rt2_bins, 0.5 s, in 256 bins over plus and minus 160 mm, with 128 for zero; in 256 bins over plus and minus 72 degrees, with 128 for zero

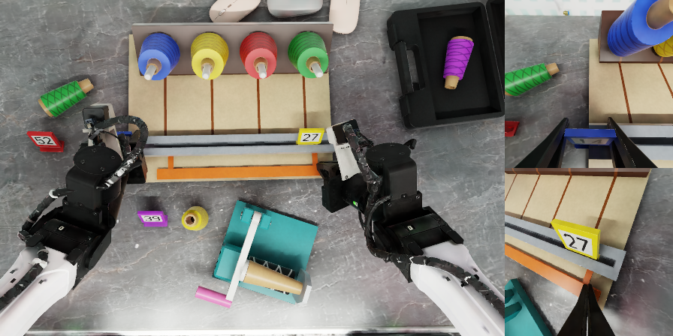R 346 -161 33, 45 40 -80, 37 -90 -24, 0. L 398 209 47, 75 3 -66, 3 -100 -1, 52. Camera 278 -4 719, 10 -3 -99, 0 -100 3

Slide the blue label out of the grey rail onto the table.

0 128 128 128 128 128 128 255 127 128 128 128 128 128 255
